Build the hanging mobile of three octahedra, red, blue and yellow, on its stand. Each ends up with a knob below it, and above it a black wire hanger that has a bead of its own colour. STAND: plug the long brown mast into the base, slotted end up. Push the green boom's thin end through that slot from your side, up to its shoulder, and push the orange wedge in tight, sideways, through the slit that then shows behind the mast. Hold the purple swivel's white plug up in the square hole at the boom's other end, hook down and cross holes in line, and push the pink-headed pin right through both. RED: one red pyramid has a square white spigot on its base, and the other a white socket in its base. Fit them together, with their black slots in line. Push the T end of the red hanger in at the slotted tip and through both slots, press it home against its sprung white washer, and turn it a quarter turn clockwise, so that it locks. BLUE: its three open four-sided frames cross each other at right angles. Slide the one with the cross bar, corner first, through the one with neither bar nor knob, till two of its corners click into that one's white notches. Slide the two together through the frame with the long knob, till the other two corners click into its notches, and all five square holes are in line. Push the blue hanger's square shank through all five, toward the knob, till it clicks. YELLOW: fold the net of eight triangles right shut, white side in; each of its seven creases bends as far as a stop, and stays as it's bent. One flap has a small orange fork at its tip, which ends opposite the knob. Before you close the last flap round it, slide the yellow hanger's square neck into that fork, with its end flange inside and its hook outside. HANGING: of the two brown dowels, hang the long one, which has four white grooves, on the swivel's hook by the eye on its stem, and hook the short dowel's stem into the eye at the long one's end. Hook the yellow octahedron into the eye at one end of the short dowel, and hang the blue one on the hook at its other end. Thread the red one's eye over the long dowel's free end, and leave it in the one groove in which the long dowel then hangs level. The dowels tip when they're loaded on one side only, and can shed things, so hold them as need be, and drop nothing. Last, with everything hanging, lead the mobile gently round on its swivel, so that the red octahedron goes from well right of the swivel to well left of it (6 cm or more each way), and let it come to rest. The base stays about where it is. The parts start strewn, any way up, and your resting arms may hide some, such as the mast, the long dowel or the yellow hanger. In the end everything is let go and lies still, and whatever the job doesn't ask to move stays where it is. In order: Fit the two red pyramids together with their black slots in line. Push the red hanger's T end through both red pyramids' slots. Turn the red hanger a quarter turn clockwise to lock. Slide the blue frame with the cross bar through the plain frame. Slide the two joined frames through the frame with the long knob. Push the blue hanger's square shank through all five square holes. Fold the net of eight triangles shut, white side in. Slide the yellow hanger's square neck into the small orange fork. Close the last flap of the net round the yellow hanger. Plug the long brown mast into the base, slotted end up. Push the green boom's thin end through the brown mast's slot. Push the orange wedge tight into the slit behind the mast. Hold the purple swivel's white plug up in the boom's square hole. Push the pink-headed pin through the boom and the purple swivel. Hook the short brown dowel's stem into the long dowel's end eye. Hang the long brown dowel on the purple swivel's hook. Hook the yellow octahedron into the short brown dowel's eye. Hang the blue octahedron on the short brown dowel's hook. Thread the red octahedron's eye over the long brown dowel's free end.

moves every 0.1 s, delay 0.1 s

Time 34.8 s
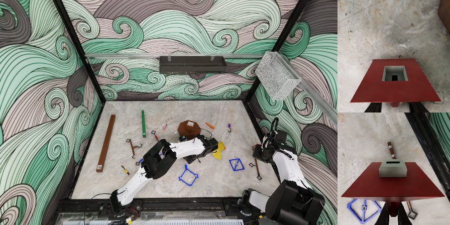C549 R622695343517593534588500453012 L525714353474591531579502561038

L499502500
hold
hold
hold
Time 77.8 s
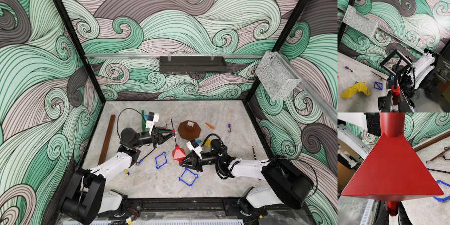C549 R512676326402513487495548587013 L506639346598484510501452412010

L500502501
L500502501
L500502501
hold
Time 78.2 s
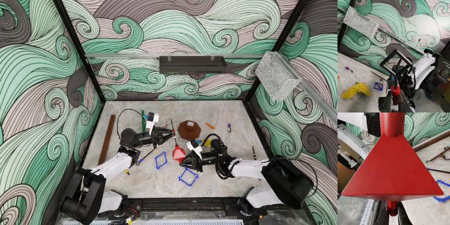C549 R512676326402513487495548587013 L506639346598483511502452412010

hold
hold
hold
hold
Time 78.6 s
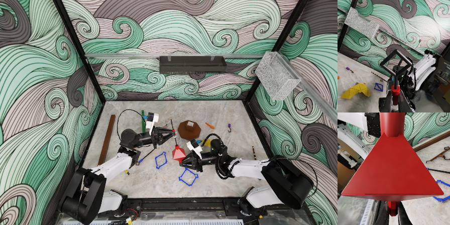C549 R512676326402513487495548587013 L506639346598483512502452412010

hold
L500502499
L501503498
L501505497
L501504497
L500504498
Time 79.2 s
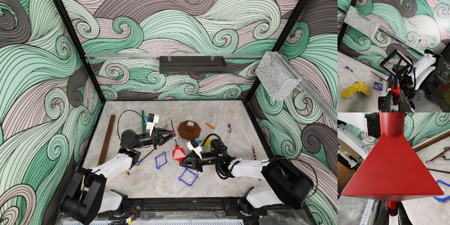C549 R512676326402513487495548587013 L506640345598483512502451413010

L501502498
hold
hold
hold
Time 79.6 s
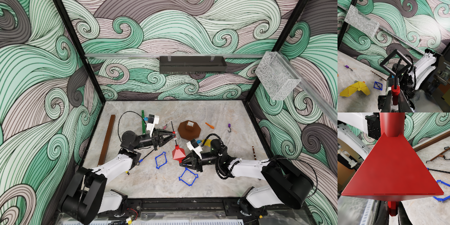C549 R512676326402513487495548587013 L506641345598483512502451413010

hold
L501504498
L502508496500500500491
L503512494
L503511494
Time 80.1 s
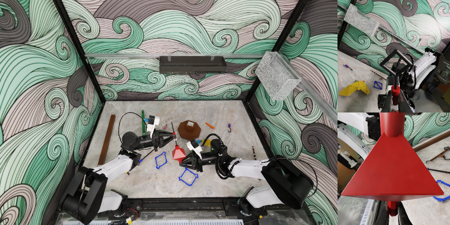C549 R512676326402513487495548587013 L507643344598483512502450413010

L502507496
L501505496
L501504496
L501505496
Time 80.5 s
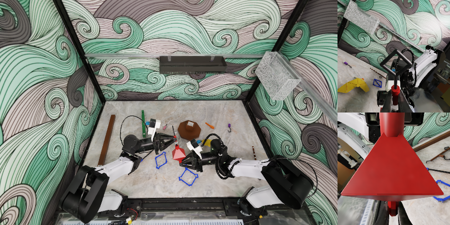C549 R512676326402513487495548587013 L508647342598483512502450414010

L501504497503500500491
L501505496
L501505496
L501504496
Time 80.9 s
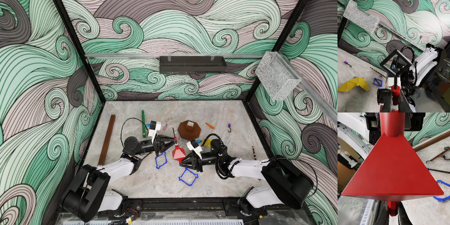C549 R512676326402513487495548587013 L508648341598483512502451413010

L501503498
hold
hold
hold
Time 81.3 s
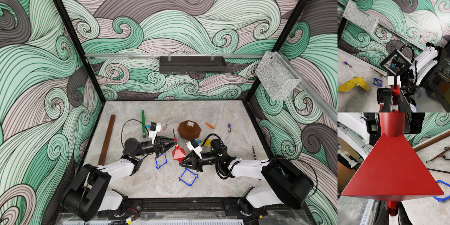C549 R512676326402513487495548587013 L508649341598483512502451413010

hold
L500501499500500500522
L500501499500500500522
L500501499500500500518
hold
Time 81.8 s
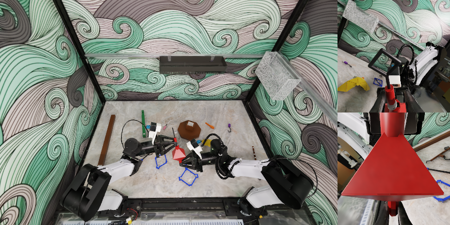C549 R512676326402513487495548587013 L508649340598483512502452413030

hold
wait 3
R500500500501505497490 L500499501498495502500
R500501500502510495490 L501498502497490505500
R500500499503514493490 L500498502496486508500
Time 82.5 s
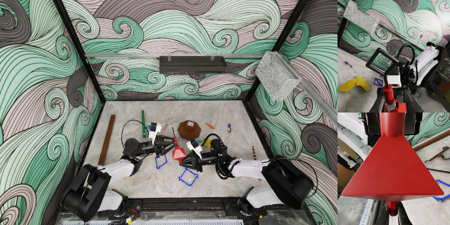C549 R512676326402514490498548588012 L508649340598483514504452413030

R501503499504516491490 L499501504495483509500
R503510501502517489490 L499508508492481511500
R505515503500519487490 L500512511490480512500
R506517504500519487490 L499510512491480513500
